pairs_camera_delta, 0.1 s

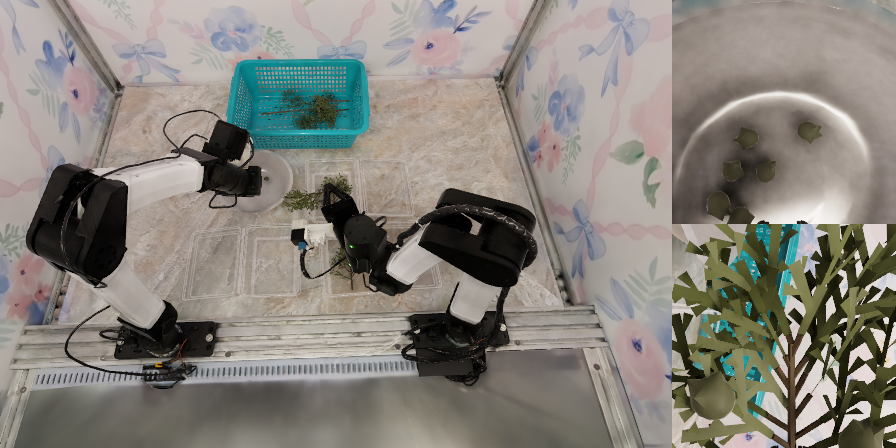R -13 -73 829, -37 -78 50, -23 -45 -87, 7. L -204 -94 938, 17 3 98, 98 3 -17, 13. Camera 838, 0 -46 -89

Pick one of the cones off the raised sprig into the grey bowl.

R: position x=+0 y=+0 z=+0 rotation rx=+0.1 ry=+0.0 rz=+0.1 grip=-7 | L: position x=+3 y=-1 z=+2 rotation rx=+0.2 ry=+0.7 rz=+0.5 grip=-13
